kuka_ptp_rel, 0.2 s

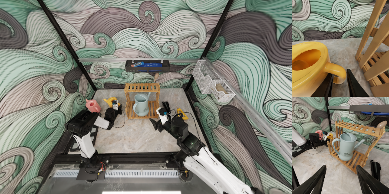R joints 38 38 38 -17 -2 -1, 224 -123 268, 73 61 -31, 64 -77 1, 70. L joints -16 112 33 64 -9 -2, 446 203 75, 96 -11 -25, -12 -99 0, 33. Camera -55 -60 795, 65 0 -76, 0 -100 0

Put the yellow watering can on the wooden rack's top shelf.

R: PTP_REL {A1 0.48, A2 -0.71, A3 0.01, A4 -0.16, A5 0.45, A6 0.01}
R: GRIP(69.8)
L: PTP_REL {A1 -0.22, A2 -0.08, A3 0.00, A4 -0.20, A5 -0.47, A6 0.02}
L: GRIP(0.0)
